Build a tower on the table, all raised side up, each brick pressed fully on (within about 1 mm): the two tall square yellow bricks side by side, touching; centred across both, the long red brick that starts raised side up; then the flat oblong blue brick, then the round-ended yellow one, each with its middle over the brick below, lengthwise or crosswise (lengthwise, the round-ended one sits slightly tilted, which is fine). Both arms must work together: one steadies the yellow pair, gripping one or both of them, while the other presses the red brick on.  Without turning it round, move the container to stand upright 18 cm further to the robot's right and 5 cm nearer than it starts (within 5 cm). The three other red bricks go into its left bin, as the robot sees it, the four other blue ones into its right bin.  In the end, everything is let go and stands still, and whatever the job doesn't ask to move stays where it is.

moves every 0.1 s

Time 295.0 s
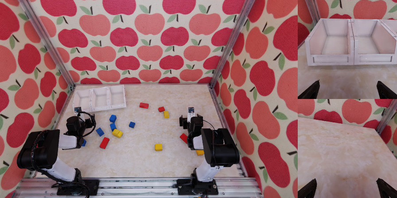C551 R562702381510534593598481496094 L393702382488537592599497514094

L507496491496503500464
L515492482492506499464
L523488472488509499480
L529491465485511499500
L526503467483510500500
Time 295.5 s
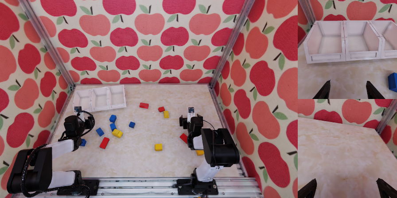C551 R562702381510534593598481496094 L399695376495543590600497506059

L526513464479510500500
L527514463478510501500
L524508468482509501500
L524503468484510502500
L524504465483510502500
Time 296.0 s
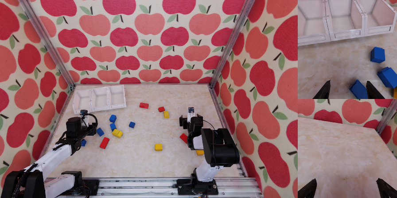C551 R562702381510534593598481496094 L409698364505561579600498495059

L522504468484509502500
L522504466484509503500
L522506464483509504500
L519506468486508504500
L516506469487507504500
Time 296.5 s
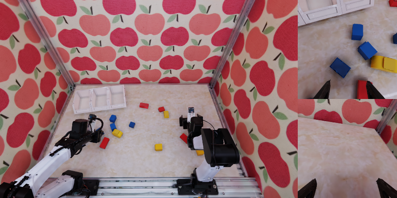C551 R562702381510534593598481496094 L420700352515575565598498479059

L513507473488505504500
L512506476489504504500
L510503480491503503500
L506503485493501503500
L503504489495500503500
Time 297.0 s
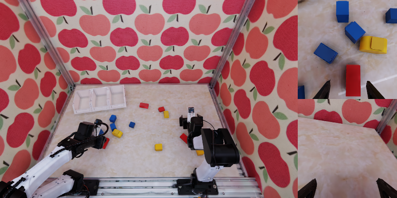C551 R562702381510534593598481496094 L426704343517583553596499471059

L502503493496500502500
L501503495496500502500
L501504495496500502500
L503504495497501502500
L503503495497501502500
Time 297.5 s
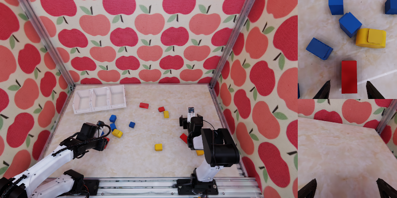C551 R562702381510534593598481496094 L428706341516586549595500469059

L501502496
L499501497
L498500498
L498499499
L498499499
L498499499
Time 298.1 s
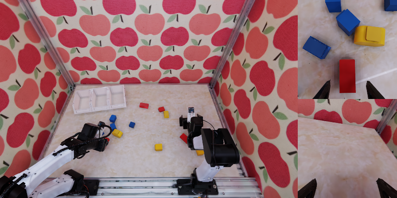C551 R562702381510534593598481496094 L428707340516587548595500468059

L498499499
hold
L500498501
L500497501
L501497502
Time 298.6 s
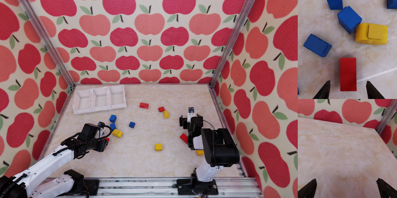C551 R562702381510534593598481496094 L427707339515587547595501469059

L501498502
L501498501
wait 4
L501507502
L501514502
L501519503
L500520501
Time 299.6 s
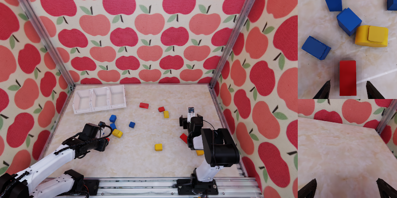C551 R562702381510534593598481496094 L428709340515587547595501469059

L500518501
L501515502
L501515502
L500516501
L500516501
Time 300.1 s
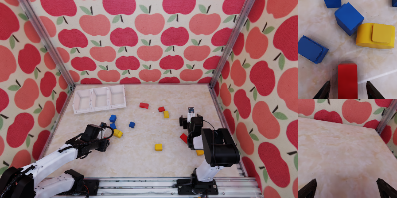C551 R562702381510534593598481496094 L428713342515587548595500469059

L500515501
L500512500
L499509499
L498508497
L498508496
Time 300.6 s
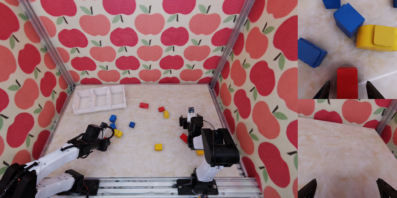C551 R562702381510534593598481496094 L429714343515586548595500469059

L498509495
L498509496
L498507496499500501460
L499504498500500500460
L499501500500500500474
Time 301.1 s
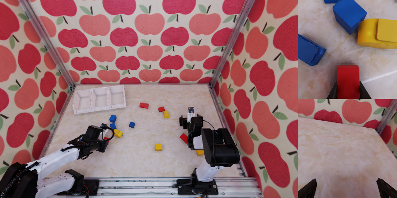C551 R562702381510534593598481496094 L429716342515586548595501469031

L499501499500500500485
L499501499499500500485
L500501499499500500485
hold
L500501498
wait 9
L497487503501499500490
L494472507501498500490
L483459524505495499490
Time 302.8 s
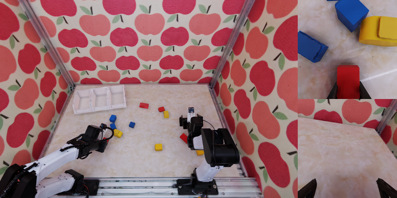C551 R562702381510534593598481496094 L427714342514587547596501471031

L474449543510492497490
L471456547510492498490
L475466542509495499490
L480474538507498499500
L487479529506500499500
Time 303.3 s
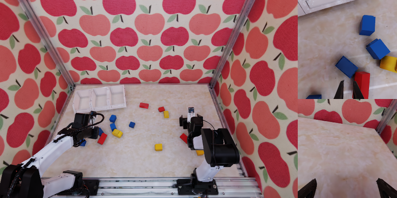C551 R562702381510534593598481496094 L415702356508584554599500485016

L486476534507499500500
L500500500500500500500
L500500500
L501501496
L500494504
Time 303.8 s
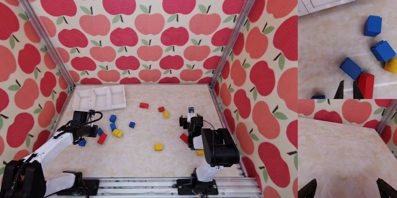C551 R562702381510534593598481496094 L414703357508586551599499486016

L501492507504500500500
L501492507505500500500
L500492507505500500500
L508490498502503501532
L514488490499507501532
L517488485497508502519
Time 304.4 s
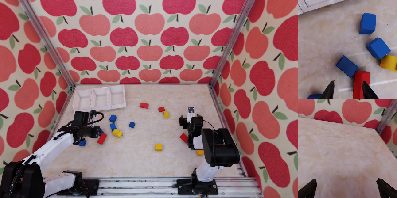C551 R562702381510534593598481496094 L417702355510586550598499482047

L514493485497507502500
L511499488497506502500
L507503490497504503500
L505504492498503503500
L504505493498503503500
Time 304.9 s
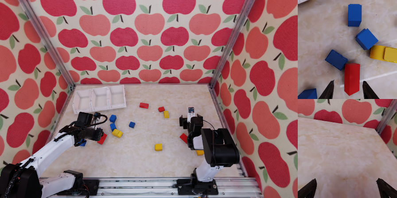C551 R562702381510534593598481496094 L421702350512588545597500474047

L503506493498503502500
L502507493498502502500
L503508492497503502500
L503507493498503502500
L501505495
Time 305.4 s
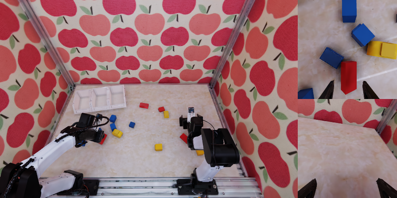C551 R562702381510534593598481496094 L423704349513589543596500471047

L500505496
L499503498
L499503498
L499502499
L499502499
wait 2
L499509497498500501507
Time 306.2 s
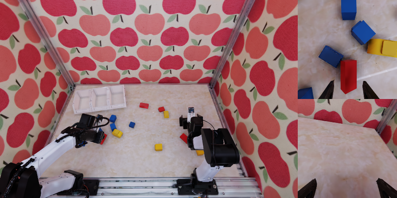C551 R562702381510534593598481496094 L423705348512590542596501471049

L498517494497500501507
L499515495
L500514499
L501511504
L501513504
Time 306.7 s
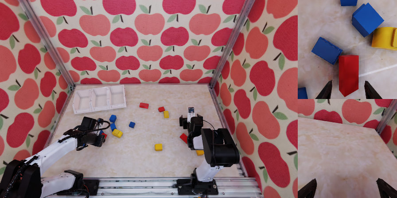C551 R562702381510534593598481496094 L422711345511592538596501471053

L501509504
L502506506
L503504509
L502507508
L502508507
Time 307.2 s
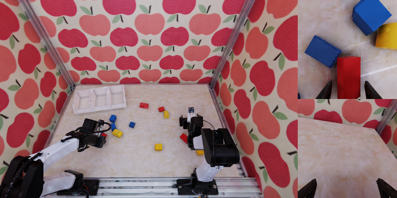C551 R562702381510534593598481496094 L422715345511592538596501471053

L502508506
L502505507
L502502506
L501500506
L501499505
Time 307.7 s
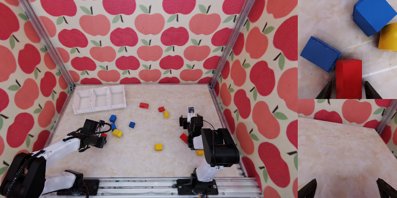C551 R562702381510534593598481496094 L422717346511591539596501471053

L501500503
L501500503
L501500502
L500500502499499500467
L500500501499499500467
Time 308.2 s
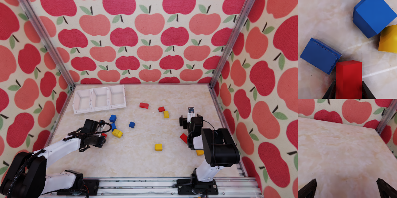C551 R562702381510534593598481496094 L423717346511591540596501471038

L500499501500499500481
L500499501500500500486
L500499500500500500486
L500499500500500500486
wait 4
L500490500
L500480500
L494466511500497500490
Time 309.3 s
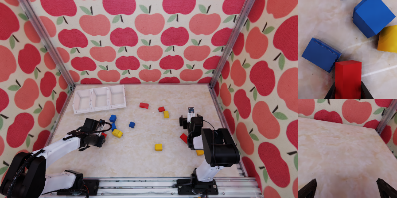C551 R562702381510534593598481496094 L423715347511592539596501471035

L488455521501494500490
L478454534501492500490
L470461539499491500490
L470476535496493500490
L475485531495495500490
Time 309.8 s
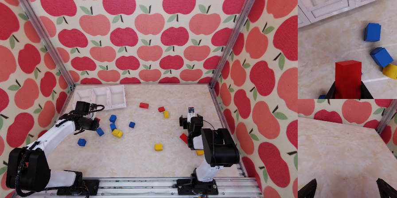C551 R562702381510534593598481496094 L413697364505590543599503484035

L480488528496497499490
L487492518
L486492520499498499490
L484493524499498499490
L480491534499496499490
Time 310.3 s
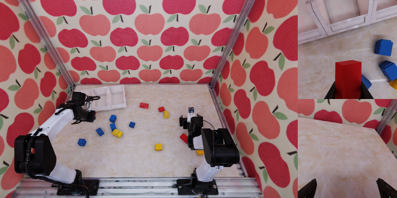C551 R562702381510534593598481496094 L406694374502591541599502490035

L485493526
L485495525500497499490
L483496525500497499490
L478495534500496499490
L483497526500497499490
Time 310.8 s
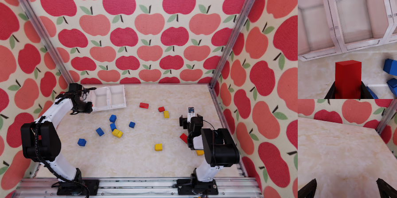C551 R562702381510534593598481496094 L399691387499591542600503496035

L483499525499497499490
L483500527499497498490
L477499535500495498490
L482501525500496499490
L483503523499496498490
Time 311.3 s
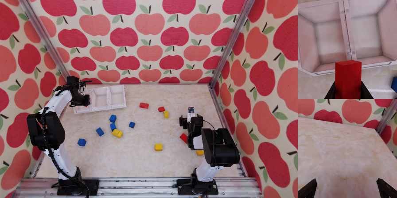C551 R562702381510534593598481496094 L392691399497591542600503502035

L483504526498496498490
L477504536499494499490
L481506525499495498490
L482510521498494498490
L481511523498494498490
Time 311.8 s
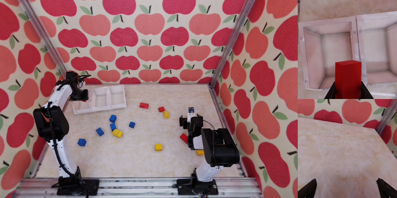C551 R562702381510534593598481496094 L385692411495591542600502507035

L476511533499493499490
L481512523499494499490
L482521517497494499490
L485526515497495499490
L485523518499495499490
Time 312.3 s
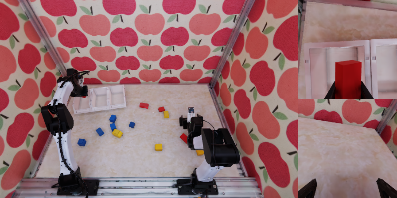C551 R562702381510534593598481496094 L380697423493590542599502512035

L488528512498496499490
L490527505498497499490
L492523504
L493520505
L493521505
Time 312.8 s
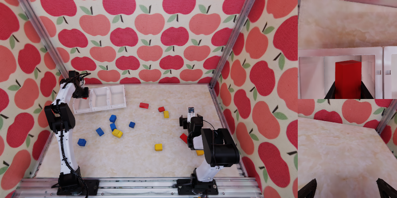C551 R562702381510534593598481496094 L379704425493591541599501513035

L493523504
L493522504
L493521503
L493521503
L493521503
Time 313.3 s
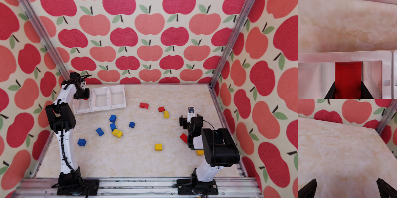C551 R562702381510534593598481496094 L378707426493591541599501513035

L493519502
L494517501
L494514500
L494513500
L494513499
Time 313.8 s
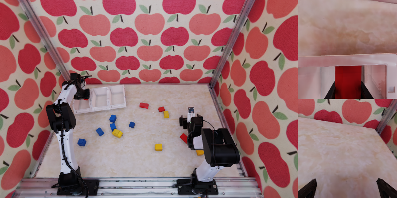C551 R562702381510534593598481496094 L378709427493591541599501514035

L494513499499498499514
L495512499499498499510
L497508500499499499507
L502504500
L503500500
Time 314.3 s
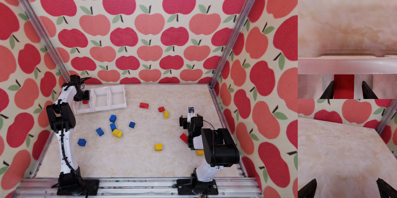C551 R562702381510534593598481496094 L376713426492591540599502516045

L503496501
L503495501
L503495501
L502496501
L502495501
L501496501
L501496501
L500496501
L500497500
L500498500
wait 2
L500491497
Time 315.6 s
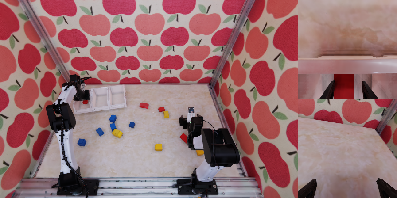C551 R562702381510534593598481496094 L376712426493591540599501516045

L500482496
L501473494
L501465495
L503458492
L505451489502502501500
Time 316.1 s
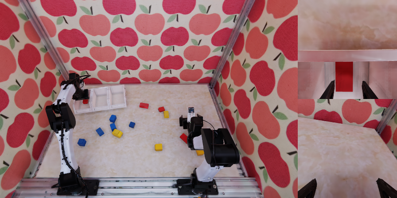C551 R562702381510534593598481496094 L376708424493592537599501516045

L517443480502505501513
L529438472501508501513
L538449468500510501508
L543464466499511500500
L541481467497510500500
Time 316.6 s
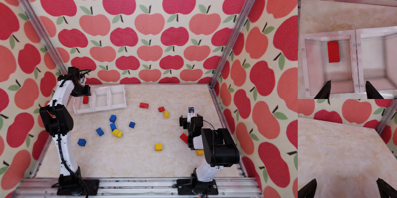C551 R562702381510534593598481496094 L388690415496592539600501507057

L537493468497509500500
L535497471498509501500
L536496472499509501500
L524490485503507501500
L524491487504506501500
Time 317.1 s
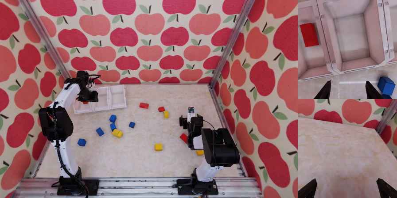C551 R562702381510534593598481496094 L403691404501594533600500496057

L526496484503506501500
L531501478502507501500
L524498485502505501500
L524498487503505501500
L525501486504505501500
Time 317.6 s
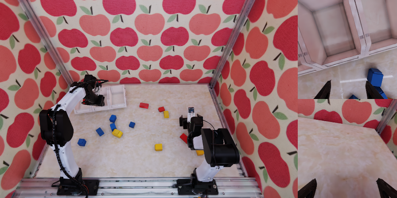C551 R562702381510534593598481496094 L414693397504595531599500487057

L529506479502505501500
L522502485503504501500
L522503488503504501500
L520506488504504501500
L520509485503503501500
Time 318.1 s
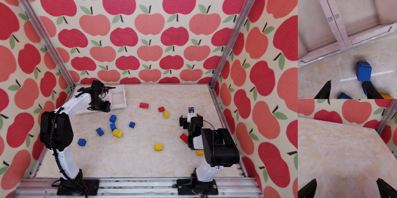C551 R562702381510534593598481496094 L425698389507596529598499479057

L520507487503503501500
L516505493503503501500
L510504496504502501500
L506504496503501501500
L504504495503500501500
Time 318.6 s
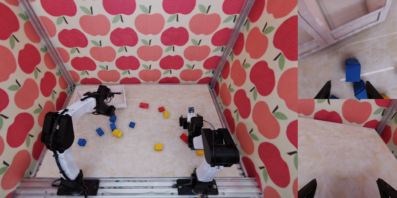C551 R562702381510534593598481496094 L431703385508596527597499474057

L504501496503501501500
L504501497503501501500
L503500497503501501500
L503500497503501501500
L502500496503500501500
